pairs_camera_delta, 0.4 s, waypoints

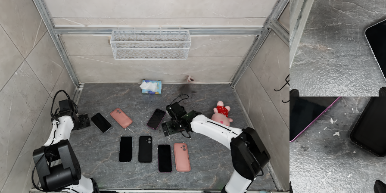R 155 177 921, -12 31 94, 95 -24 20, 91. L -366 159 906, -14 29 95, 93 -28 23, 90. Camera 899, 0 -63 -77

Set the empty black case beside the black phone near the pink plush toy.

R: position x=+50 y=-74 z=+76 rotation rx=+1.4 ry=+20.5 rz=+23.2 grip=+1 | L: position x=+0 y=+0 z=+0 grip=+1
